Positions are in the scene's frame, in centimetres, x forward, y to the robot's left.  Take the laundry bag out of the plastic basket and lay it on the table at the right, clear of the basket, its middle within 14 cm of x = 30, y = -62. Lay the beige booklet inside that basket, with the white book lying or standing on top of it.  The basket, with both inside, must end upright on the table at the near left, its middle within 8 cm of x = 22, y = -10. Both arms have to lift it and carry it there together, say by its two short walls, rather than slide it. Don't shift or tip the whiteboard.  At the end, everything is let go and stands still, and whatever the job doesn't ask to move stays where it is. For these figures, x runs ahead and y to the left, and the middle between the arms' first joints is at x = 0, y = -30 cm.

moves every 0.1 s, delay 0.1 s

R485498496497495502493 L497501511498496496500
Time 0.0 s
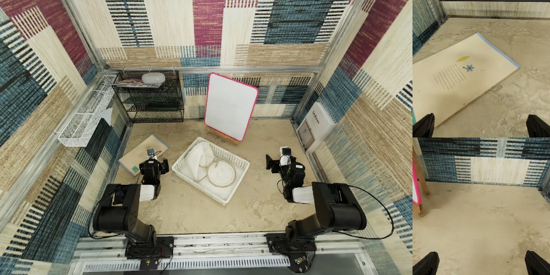C551 R591695376494524597600496507092 L429704374477544587597507523093

R470497492495491504493 L494501521497492493500
R463495490494488505500 L492500528496489491500
R458494489492486506492 L493500529496487490500
R458498487490486507492 L494503526495485489500
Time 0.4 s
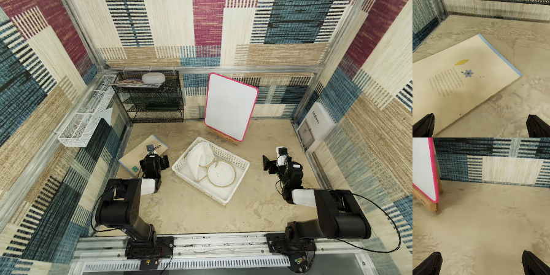C551 R584693374486526595599498515084 L428704380474547585596502528093

R459499488490487507500 L496507522494486489500
R457497488490486508493 L500509520493485489500
R457497488489486508493 L502509519493484489500
R459495489490486508500 L503508518493484490500
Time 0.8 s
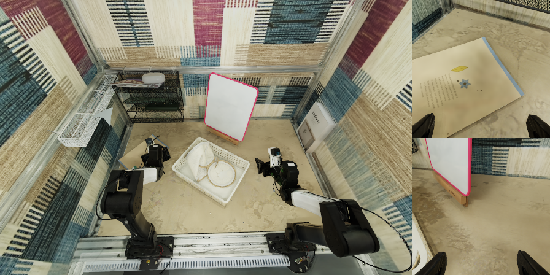C551 R571693370471533590596505529074 L428704389469553579592494540093

R458493488490486508493 L502509517493483490500
R456493487490486508493 L501510516493482490500
R458492488491486508500 L501510515493483491500
R457490488491486508492 L502510515492483491500
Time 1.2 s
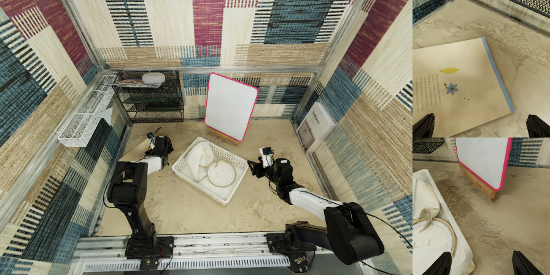C551 R558693366457539581590514541066 L430705397465559572584487552093

R456489487491486508493 L502511514492483490500
R457489488491486508500 L501510513492484491500
R456491487490486508493 L501514509490485493500
R457494486489486507493 L501517505487487495500
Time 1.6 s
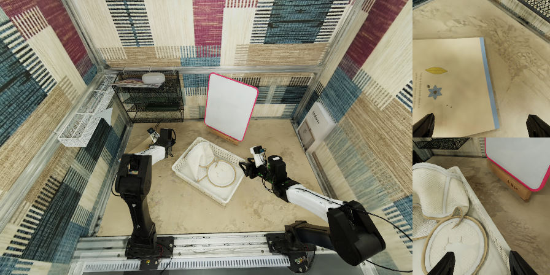C551 R545690363443541571582523552057 L432706404462566564575481564093

R459495486490486507500 L501518503487489497500
R457495485490485507500 L500522497484491499500
R456495485490485508500 L498525493481493502500
R460495486491486508500 L497523492481495503500
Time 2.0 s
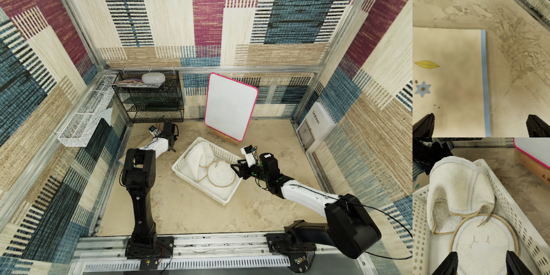C551 R533689359432544558573532561052 L433710408460574554568484572093

R460496485491486509500 L497523490481496504500
R462496486491487509500 L497520489481497505500
R462495488492488509500 L497518490482498505500
R472491492496491508500 L497514490486498504500
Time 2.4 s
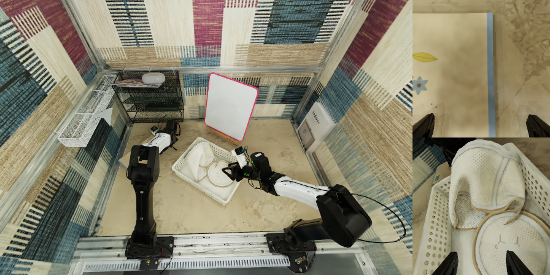C551 R522692354423546544563542565052 L433715408458580542566496575093

R476489494497492508500 L496512488488498504500
R478490495498493508500 L496510489489499504500
R477491495498493508500 L496508493491499504500
R479492495498493507500 L497508494492499504500
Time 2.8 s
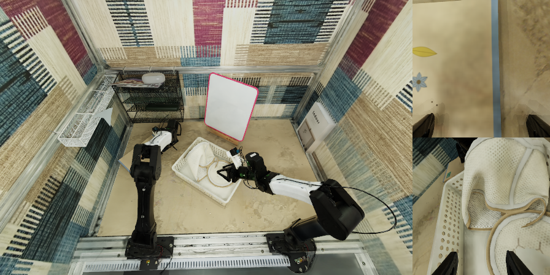C551 R516693352418544537556548567052 L433718407457583534566504575093

R482490496499494507500 L497507493492499504500
R483489498500494506500 L497507494492499504500
R483489497500494506500 L497506494493499504500
R483490497499494506500 L497506494493499504500
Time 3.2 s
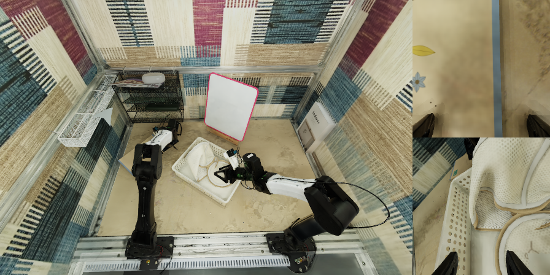C551 R512693351415542532552552568052 L433719407456584531566507575093

R485491497499495505500 L497507493493499504500
R488491498500496505500 L497507493493499504500
R490490499500497504500 L497507493494499503500
R492491500501497504500 L497508492495499503500
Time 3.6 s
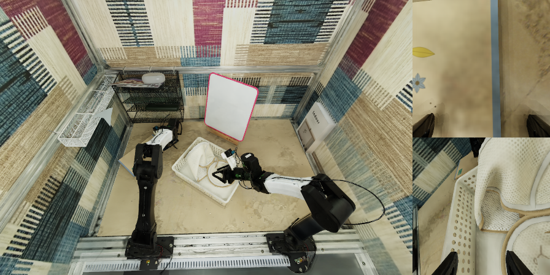C551 R510693350414541529549554569052 L433719408456585530566509575093

R492492500501497503500 L497508492495499503500
R493492500501498503500 L497508493495499503500
R493492500501498503500 L497507494496499502500
R494492500501498502500 L497508494496499501500
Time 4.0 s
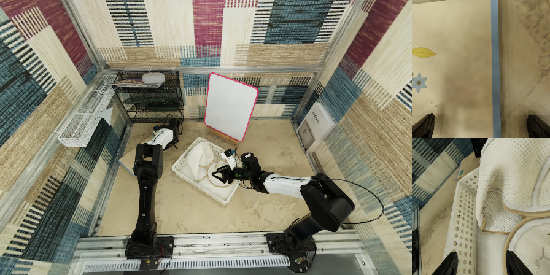C551 R509693350413540529548554569052 L433718408454584529566510575093

R496495500 L498508494496500501500
R498498500 L499508494496500500500
L499508494497500500500
R500502499 L499508494497500500500
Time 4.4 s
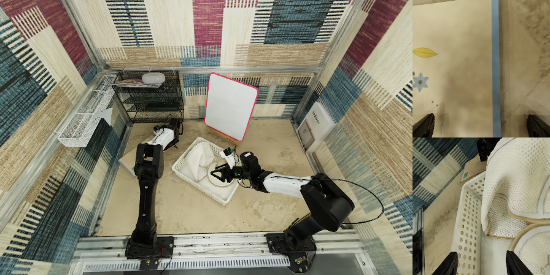C551 R508691350412538528546555570052 L433718408453583528565511575093

L499508494497500500500
L499508495497501500500
L500507495497501500500
L500507495497501500500
R489508504 L496506491497501500500
R476516508 L492506488497501500500
R470519511 L490505486497501499500
R468518515501503501495 L488504482495502500500
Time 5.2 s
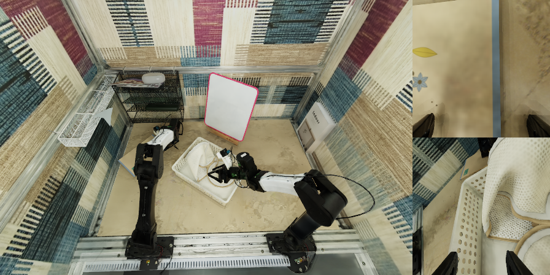C551 R503695350412540524544556570052 L433719408453583530565510575093

R468513518503504502495 L485503479494503500500
R471507519504504503500 L484503478493503500500
R471507518504504502500 L484503476493504500500
R471508518503504502500 L484503475493505499500
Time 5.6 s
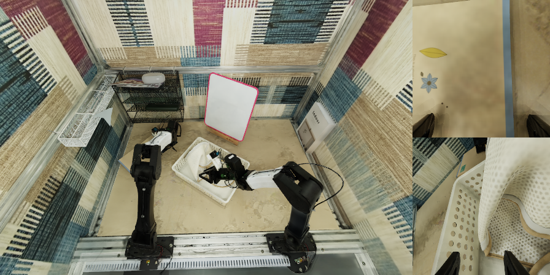C551 R493702353412540523544556570048 L431719405453582532566509575093

R474507516503504501494 L485503472493507499500
R480507514502504501494 L485503471492509499500
R491503510502504501480 L486503471492510499500
R497500509502504501483 L487503471492510499500
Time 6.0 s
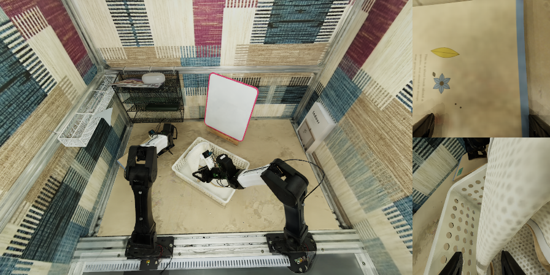C551 R484705355411539524544556571038 L427719400454583533568509572093

R501499507502503500465 L487503471492510498500
R501498506501503500474 L487503471492510498500
R501499505501503500479 L487503471491511499500
R501499506501503500479 L487502471491511499500
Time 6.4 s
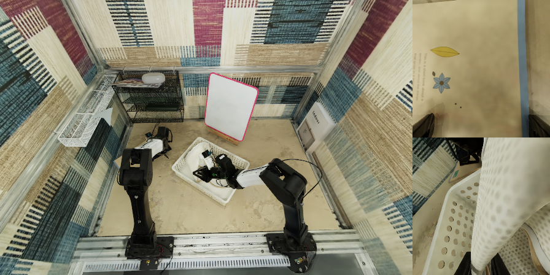C551 R484705356411539525544556570021 L423719395458584535573508568093

R499485503501502500479 L487502471491511499500
R498471501 L487502469491511499500
R498457499 L490502474491509499500
R499446498 L494502480492507500500
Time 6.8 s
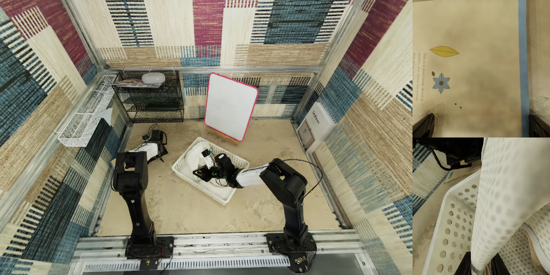C551 R483704357413541526547556569021 L420719390462585537578508562093

R499445498503500502490 L498502485493505500500
R500453498 L498502485493504501500
R502467496 L499502485493503501500
R503475496 L498502485493503500500
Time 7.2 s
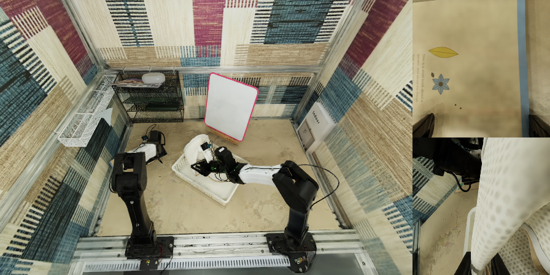C551 R482689357412538527545555570021 L419719389463585537580509559093

R503477496 L499502485493503500500
R502475497 L499502485493503500500
R502473498 L499502484493502500500
R502473498 L499502485494502500500
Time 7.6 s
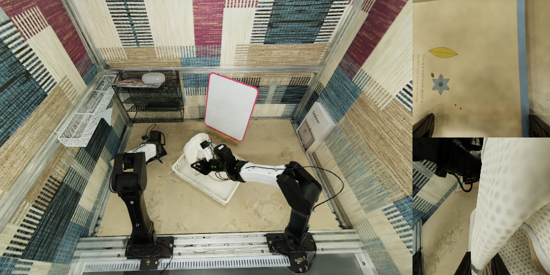C551 R482687357413541526547556569021 L419719389463585537580509559093

R502473498 L499502485493502500500
R502473498502500502490 L498502485493502500500
R502474498502500502490 L499502485493502500500
R501476498502500503490 L499502485493503500500
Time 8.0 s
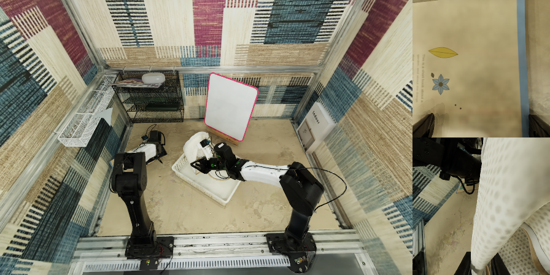C551 R482685357413541526547556569021 L419719389463585537580509559093

R502478498503500503490 L499502485493502500500
R502480498503500503490 L499502485493502500500
R502481498503500502490 L499502485493503500500
R502481498503500502490 L499502485494502500500
R501481498503500503490 L499502485493502500500
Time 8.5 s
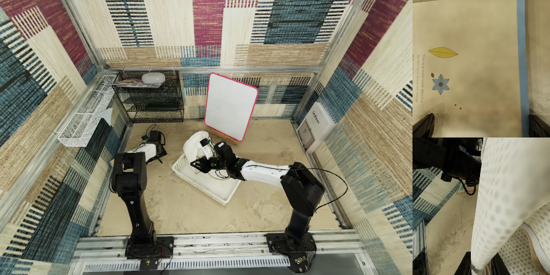C551 R483684357413541526547556568021 L419719389463585537580509559093

R501482498503500503490 L499502485493502500500
R500488499 L499502485493502500500
R499496500 L499502485494502500500
L499502485493502500500
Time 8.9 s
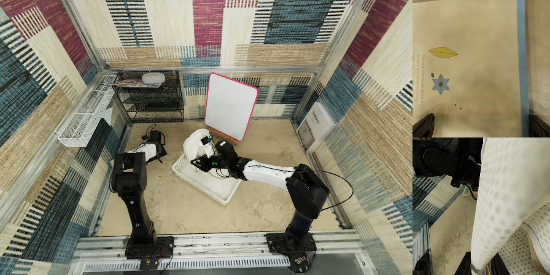C551 R483678356412538527546555570021 L419719389463585537580509559093

R499502501 L499502485493502500500
L499502485493502500500
L499502485494502500500
L498502485493502500500
L499502484493502500500
L499502485493502500500
R500502500 L499502485493502500500
R500502500 L499502485494502500500
R500502500 L499502485493502500500
R515501499500503500490 L498502488493503500500
R530499498500507500490 L498501491493503500500
R543498496499510499490 L498500494493504500500
R550493496500512500490 L497501491494505500500
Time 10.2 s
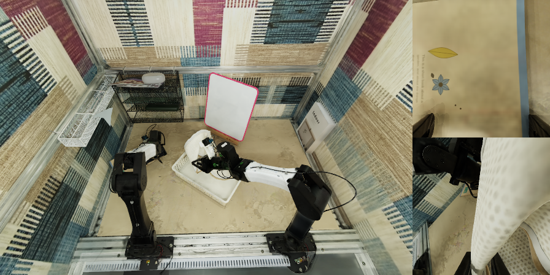C551 R488680354413539530548555568021 L419719389463586536580510559093

R551490499501514501490 L496502488494506500500
R551496498500514500490 L496503485495507500500
R550502498499513500490 L496503479495509500500
R551504498498513499490 L496503472494510500500
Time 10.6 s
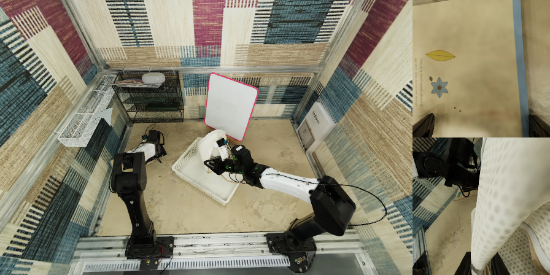C551 R502675354417537541555554563021 L419719389465586538583509555093

R551506498498513499490 L496503468493510500500
R551506497498512499490 L497503467492511500500
R551508496498512499490 L498503467492512501500
R550511496497512498490 L498503466492512501500
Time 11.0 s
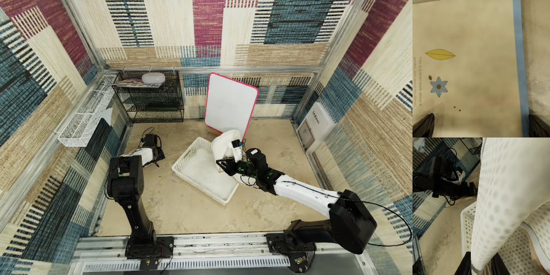C551 R515673354421535551561554558021 L418719384469586541586508550093

R550512496496511498490 L497503465492512502500
R550512497496511498490 L497503466492511502500
R550514497495510498490 L496503466492511502500
R549515496495509498490 L495503466491511502500
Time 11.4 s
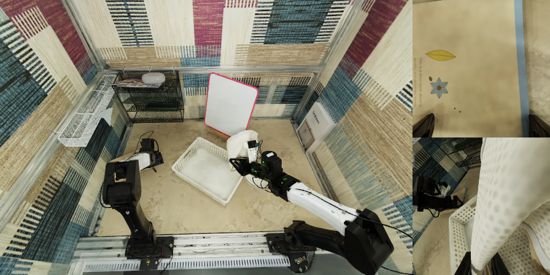C551 R531672355429533562568554549021 L418719379473586543590508542093

R547517494495507498490 L495503466491511502500
R546517493495506499490 L494503466491512502500
R544519493495505498490 L493503465492512502500
R543521493495504498490 L492503465492512502500
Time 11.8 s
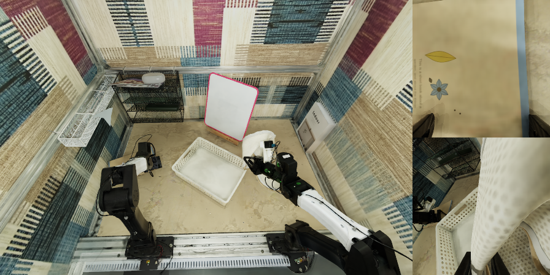C551 R547672357438533571574555540021 L417719373477587544594508534093

R541522493495504498490 L492503466492512503500
R540525492495503499490 L491503467492512504500
R538526492495503499490 L490502467492512504500
R536527493495502499490 L489502468492512504500
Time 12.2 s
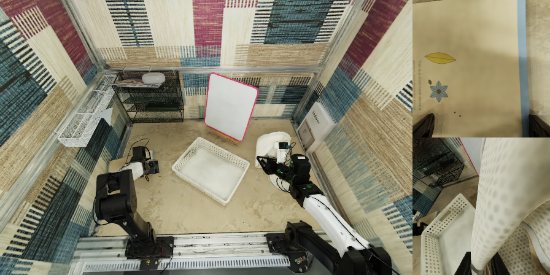C551 R563674358446534577578554531021 L416719368482588545597507524093

R533530493495502500490 L488502468492512504500
R531533492496502500490 L487502469493513504500
R524534492496501500490 L487502471493511505500
R517539493 L489502476493508505500
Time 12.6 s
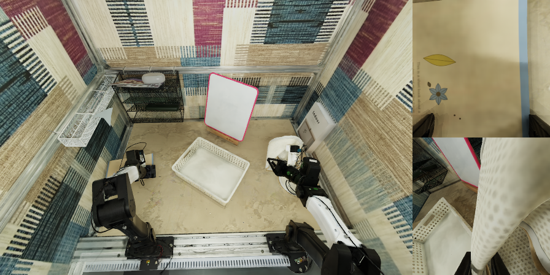C551 R577681359454537581581555521021 L414719363488589545599506513093

R511541494499498500490 L491501481494505506500
R506536494 L492501483494503506500
R501536494501497500490 L500499484494502506500
R498534496504497500490 L507497484494501506500
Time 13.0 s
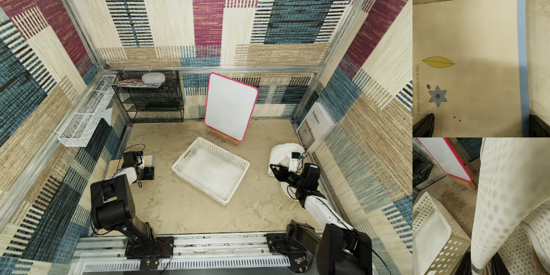C551 R582693358456541580581556517021 L413719361490589545599506508093

R498534496504497500490 L512492480494501506500
R498529496503497500490 L515487477494501505500
R498510498506497499514 L515480470495504504500
R499499499507497499509 L511471467498506504500
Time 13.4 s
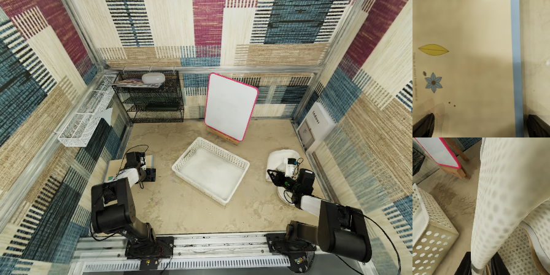C551 R581705358455541579581557517021 L416719355487591539599511507093

R498497496505498499522 L501465467501511508500
R497503493501498500512 L492459474505515511500
R504499481498498501508 L483460491510516513488
R511493470497499501500 L479465502511517514488
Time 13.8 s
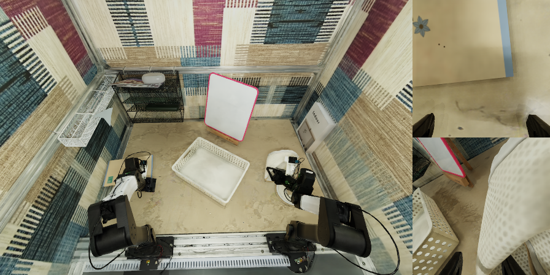C551 R582702359455536582582554521042 L417715341487594531599514498090

R517486462497499501500 L479471508512517514494
R518489463496499501500 L477473513512518515491
R519496466492498502500 L474471517514518515491
R519497472492498502500 L474468522516518516495
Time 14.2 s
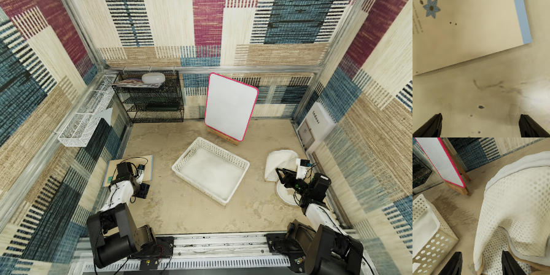C551 R592693352462532587586548520043 L411715336484594530596522484076

R521493479495499501505 L474467525518518516491
R521492483498500500505 L474467525518518517491
R524490487500501499500 L473466526519518517495
R514494491 L478465528519515515500
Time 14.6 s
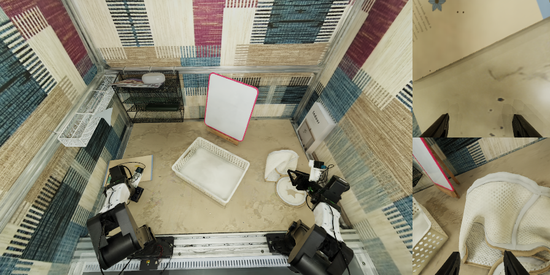C551 R604688348469535588589544514047 L405716334481593532591529471065

R515492496501500500500 L477464528519515515491
R519489499502501499500 L476463528519515516491
R529485501503503498500 L472463526519516517495
R523487501503503499500 L477464526518514516500
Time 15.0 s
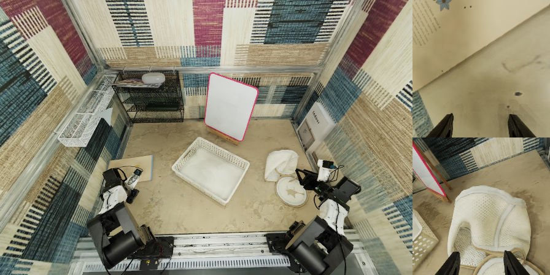C551 R614684348476534591592538510047 L400715334479591537585536461056

R522489505503502499508 L476464526518515516491
R523489510504502498508 L475464526517515517491
R532486515505504496500 L471465524517516518495
R526487511505504497500 L476466524516514517500
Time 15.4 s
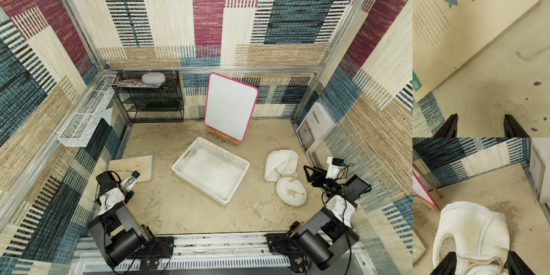C551 R621681350480532593594535508055 L396714334477588541579541455048

R527489515505505496500 L475467523516515517491
R530491519505506496500 L474467523516516518491
R537491525505507495500 L469467522516517519495
R528493519503506497500 L475466523516514518500
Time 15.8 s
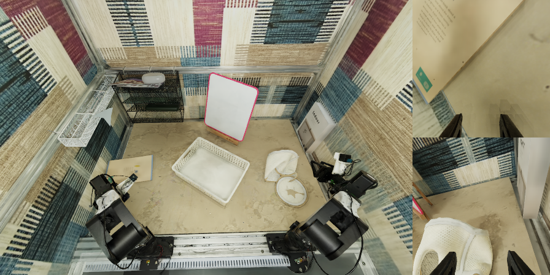C551 R631679355486528595596528506055 L391715333476586545571547448039

R526493523504507496506 L475466524516515519500
R525495527505507495506 L473465524516516520500
R531498534506508494500 L468467521516517521500
R532501537508510493500 L466467521516518522500
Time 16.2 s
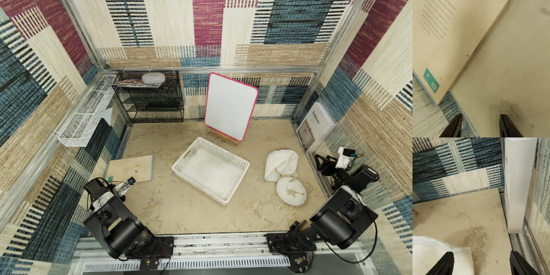C551 R638678363492524597598522502060 L386716333476583550562553442039

R531500537509511492500 L466467521516519523500
R527498535510511492500 L468466522515518523500
R522494526508510494500 L472464523515516522500
R519494522508509494500 L475465521514514521500
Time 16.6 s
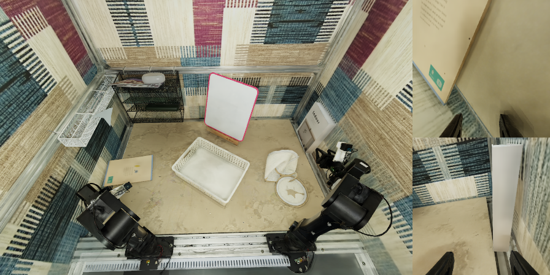C551 R646681374501518598599515497060 L380717332476579556550560438039

R515495519507509495500 L475467519513512519500
R513501518506508496500 L476468517512511518500
R511504515505507498500 L478469517511510517500
R510503512504506499500 L479470516510508516500
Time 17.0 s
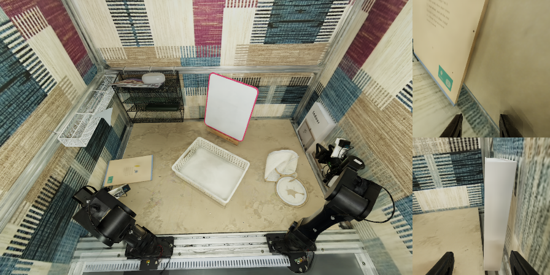C551 R649680381507511599599508492060 L377717334476575562540566436039

R510501511504506499500 L480471514509507515500
R508501510503505500500 L480471513509506514500
R507503510503505500500 L480472512509506513500
R507505509502505501500 L480473512508505513500
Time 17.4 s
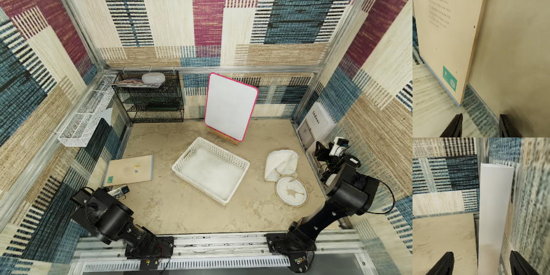C551 R650680384511506599599505489060 L376717334476572565534569436039

R507506507501504501500 L481473512507504513500
R506505504500503502500 L483473511507503512500
R505505502500503502500 L485473510507503511500
R504506501499503503500 L485473510507502510500
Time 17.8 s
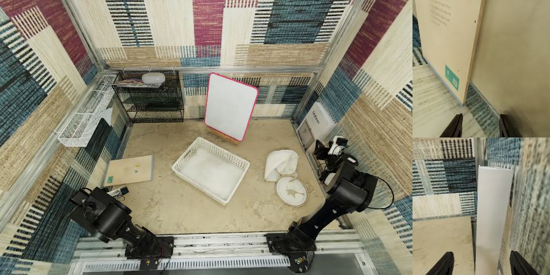C551 R651680386513504599599503487060 L374717335476571567530571436039

R503507501499502503500 L486473510506502510500
R503508501498502504500 L485473510506501510500
R502508501498501504500 L486474510506501510500
R501506501499501503500 L486475509506501509500
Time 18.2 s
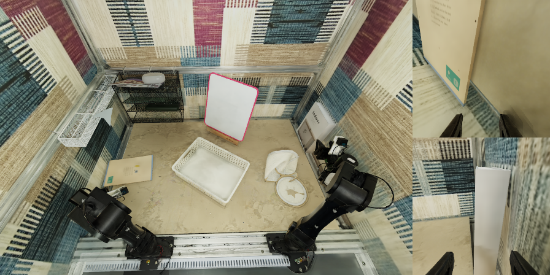C551 R652680386514504599599504486060 L374716335476570567529571436039

R501504501 L489478508505501508500
R500503500 L493483506504501506500
R500501500 L497491504503501503500
L501498502
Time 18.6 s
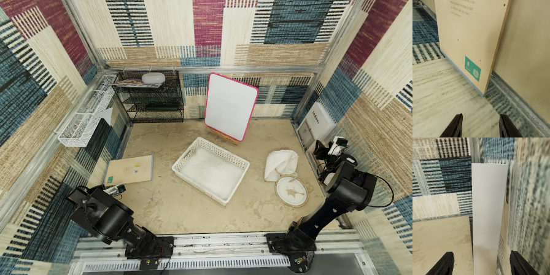C551 R652681386515504599599506485060 L370711337470565570523576439039

L502501501
L502502500
L502502500
L502503500
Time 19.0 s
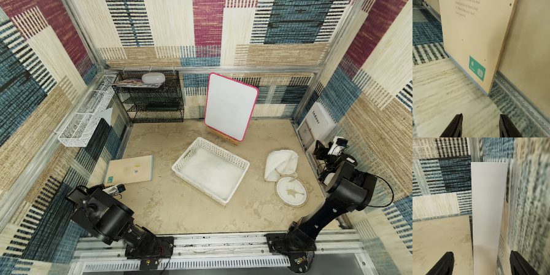C551 R652681386515505599599506485060 L370710337470564571522577440039

L502503499
L501503499
L501503499
L501503499
L501503499
R503499507502500499500 L497510503498500500500
R505499513503500499500 L494518507497500501500
R506500519505500499500 L491523511495500502500
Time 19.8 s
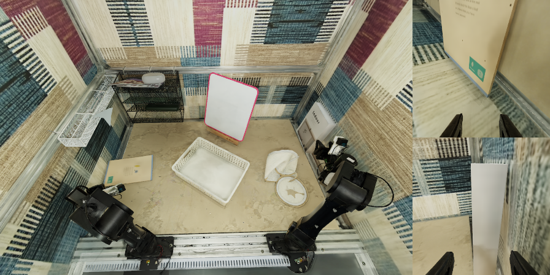C551 R652681387515504599599506485060 L370711338471564571523577440039

R506502520506501499500 L487522513495499504500
R506500521508501499500 L484514516496499507500
R506497521509501498500 L482508517497499508500
R506495520510501498500 L484504517497499507500
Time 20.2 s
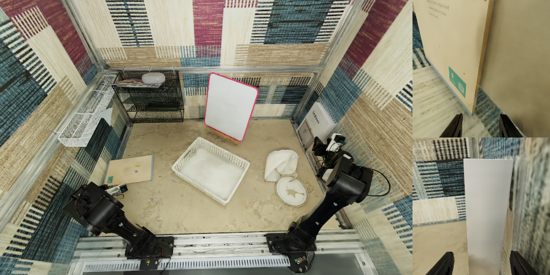C551 R654683394514500599599506486060 L369719341472567568522574436039

R505494517510502498500 L488503515498500506500
R504495513509502498500 L490502512498499505500
R503495507507502499500 L492501507498499504500
R503496506506501499500 L493501507498499503500
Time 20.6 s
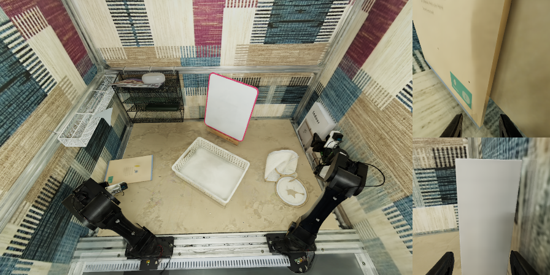C551 R655683400514493599599505486060 L366721345470567568518574435039

R503496506505501499500 L494501507
R503498507505501499500 L494502508
R502501508504501500500 L495502508
R501502508504501500500 L494502508
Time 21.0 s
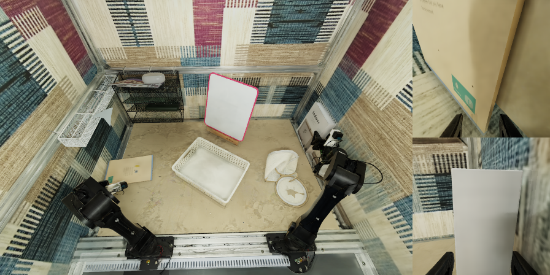C551 R656681403514488598599505486060 L366721347470567568517574435039

R502502506504501500500 L495502507
R501501502 L496501505
R502501499 L496501503
R502500499 L496501502
